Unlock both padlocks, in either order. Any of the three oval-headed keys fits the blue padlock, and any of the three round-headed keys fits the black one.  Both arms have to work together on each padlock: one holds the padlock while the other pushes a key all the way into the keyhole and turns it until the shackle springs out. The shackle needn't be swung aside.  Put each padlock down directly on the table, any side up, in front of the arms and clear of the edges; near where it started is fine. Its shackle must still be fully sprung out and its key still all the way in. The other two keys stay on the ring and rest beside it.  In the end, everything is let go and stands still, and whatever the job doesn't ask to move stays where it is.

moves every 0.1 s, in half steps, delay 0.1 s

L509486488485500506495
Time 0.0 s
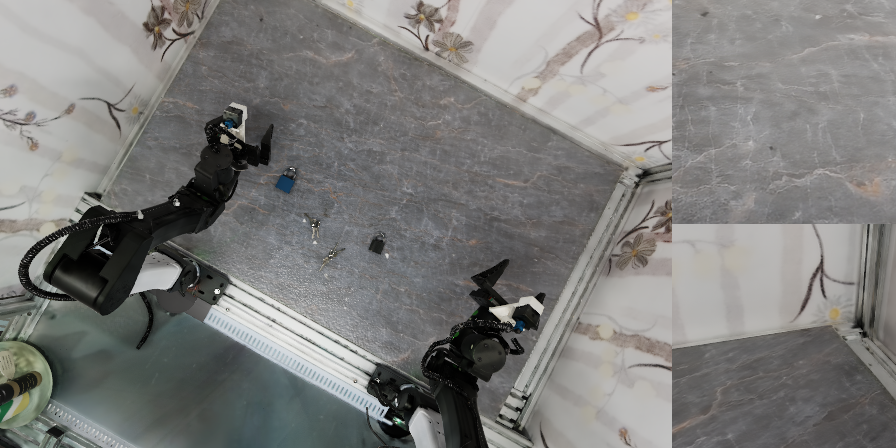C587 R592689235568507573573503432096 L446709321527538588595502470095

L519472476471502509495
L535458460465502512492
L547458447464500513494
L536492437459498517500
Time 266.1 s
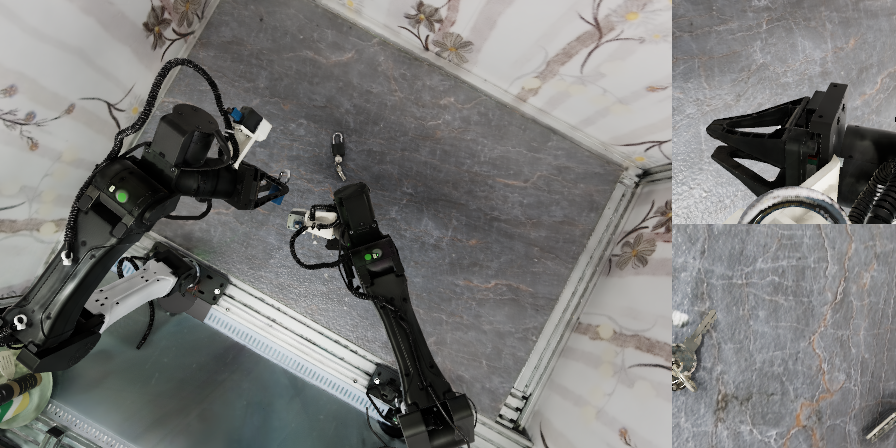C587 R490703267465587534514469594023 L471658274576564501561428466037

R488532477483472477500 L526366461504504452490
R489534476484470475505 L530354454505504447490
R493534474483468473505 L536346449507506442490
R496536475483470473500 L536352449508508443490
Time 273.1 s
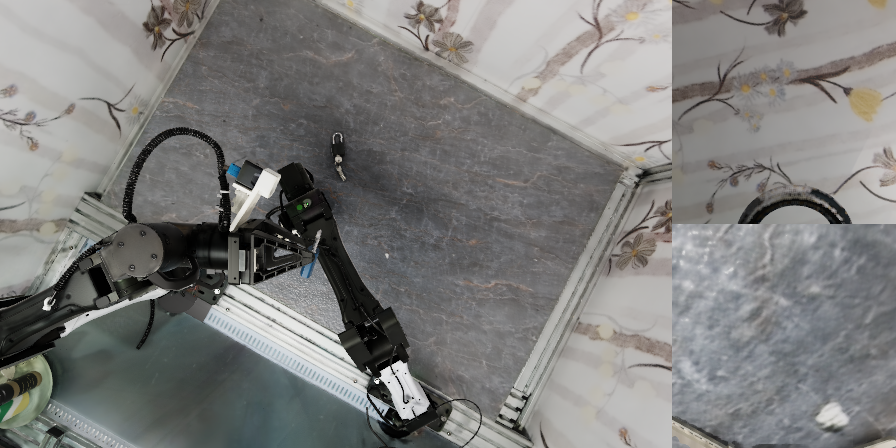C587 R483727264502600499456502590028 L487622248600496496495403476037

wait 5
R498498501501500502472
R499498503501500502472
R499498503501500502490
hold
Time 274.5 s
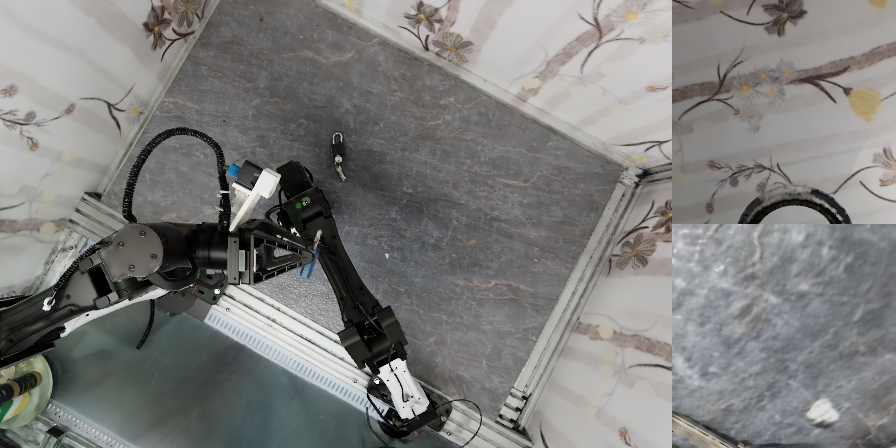C587 R480726268502600499456502590002 L487622248600495496495403476037

R516510466481582478499
R528504446481616478499
R520502462491634480499
R510502476501642481499
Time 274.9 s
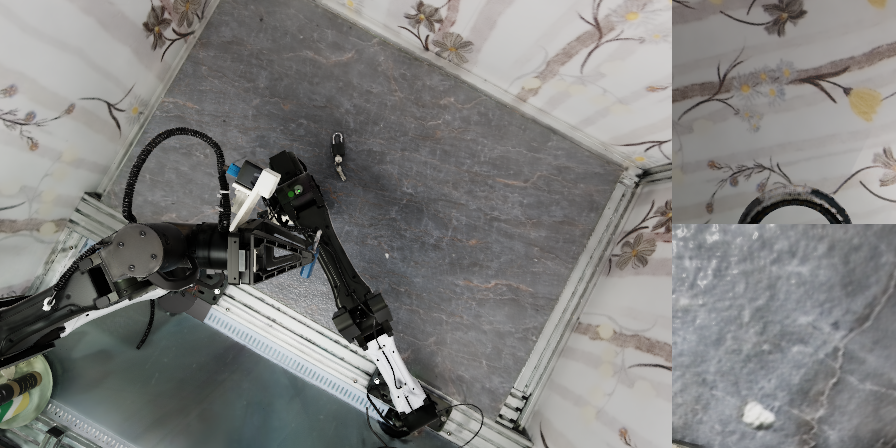C587 R481727266508599492498508600002 L487622248600495496495403476037

R507502483506646481499
R504502486511608499499
R504500486517568514499
R501496493526536527499
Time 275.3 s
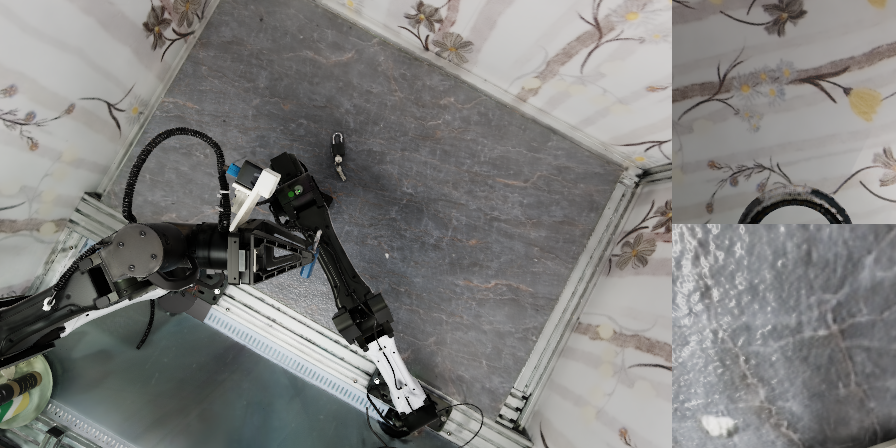C587 R485727262510599489551505586002 L487622248600495496495403476037

R484498520537518539499
R473496535542510548499
R474496537541508551499
R473496535539504551499
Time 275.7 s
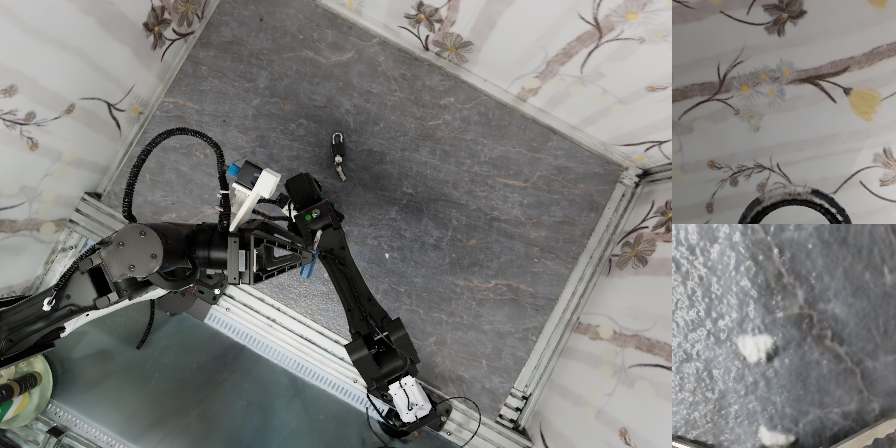C587 R486727259495600502557501582002 L487622248600495496495403476037

R473496535539502551499
R473496535539500551499
R473496535541500551499
R474498532541498551499
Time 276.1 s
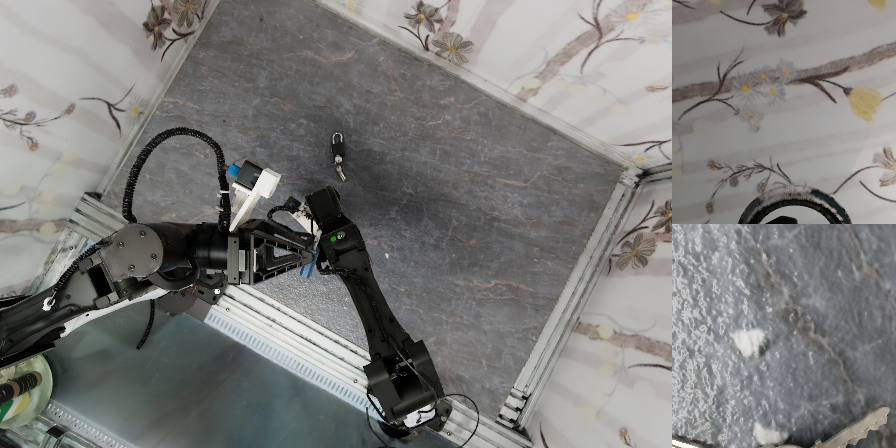C587 R486727260474595517559502581002 L487622248600495496495403476037

R477498529540498549499
R478498523529496537499
R481498519519496522499
R485500515511498512499
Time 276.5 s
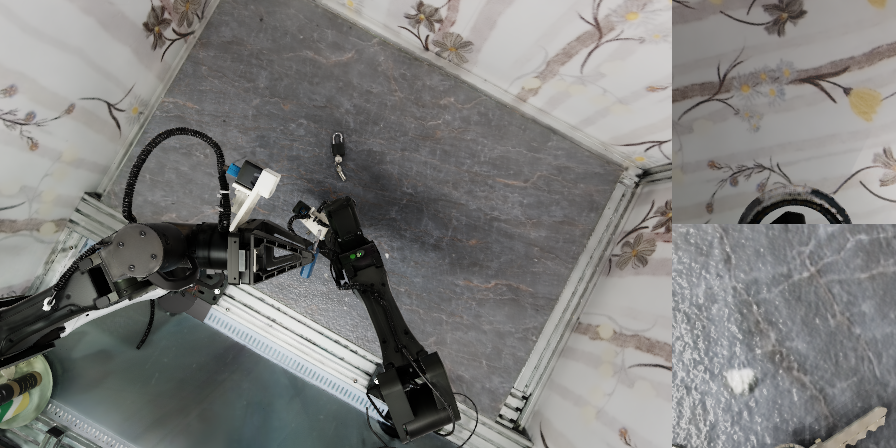C587 R484727263458586530559501581001 L487622248600495496495403476037

R489500508507498508499
R489500506505498509499
R491500505504498507499
R493500504504498507499
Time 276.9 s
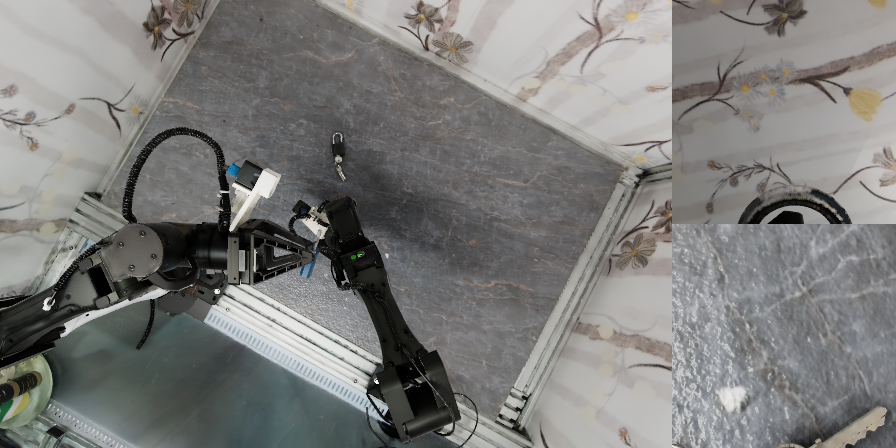C587 R483727263457585531558500581001 L487622248600495496495403476037

R494500501
hold
hold
hold
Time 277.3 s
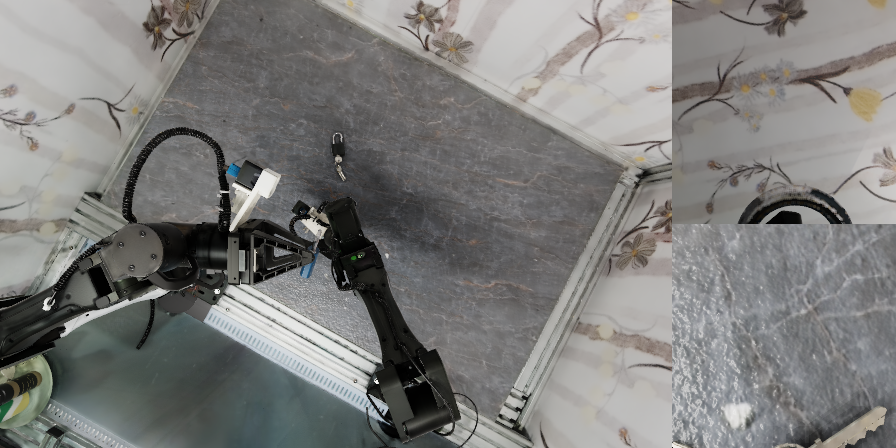C587 R483726264455583532558500582001 L487622248600495496495403476037

hold
hold
R502500499497502499527
R502500499499502498527
R502500499499502498519
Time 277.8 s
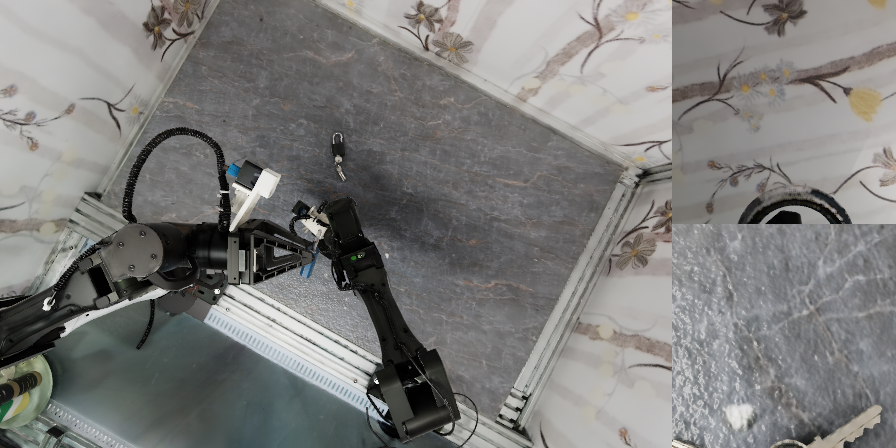C587 R483727264455583532558500582027 L487622248600495496495403476037

hold
hold
hold
R511470494493508495500
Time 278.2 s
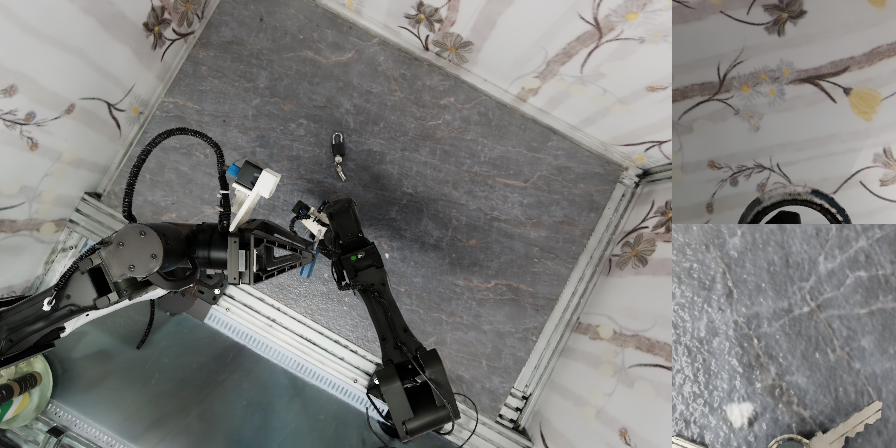C587 R483727263455583531558501581028 L487622248600495496495403476037

R518440488484518491500
R521430489480526488500
R519420492482530487500
R518436490481532485500
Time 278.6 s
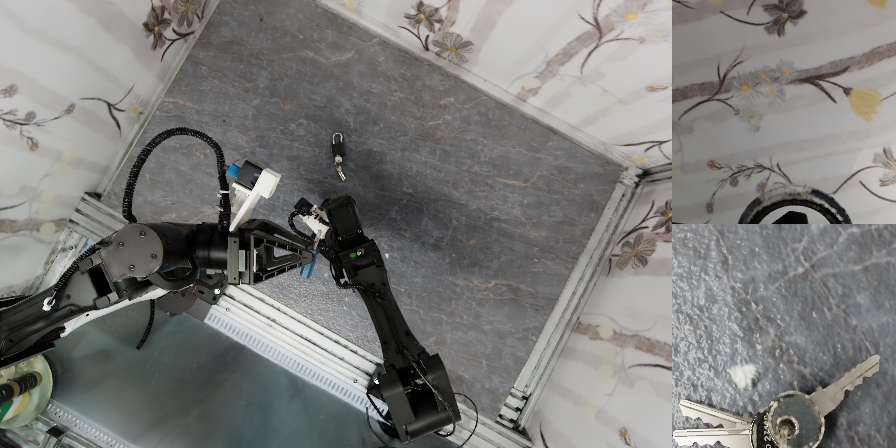C587 R485723262462589526566507575028 L487622248600495496495403476037

R513458486477532483500
R509472488483524486500
R507482492490516490500
R508494493493508492500
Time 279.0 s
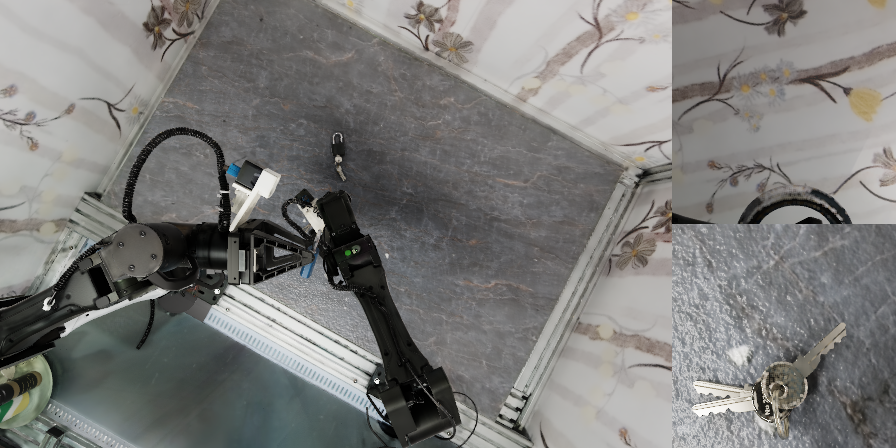C587 R486718261469593522575509565028 L487622248600495496495403476037

R506494499497504495500
R500492504
R499490507
R498492508
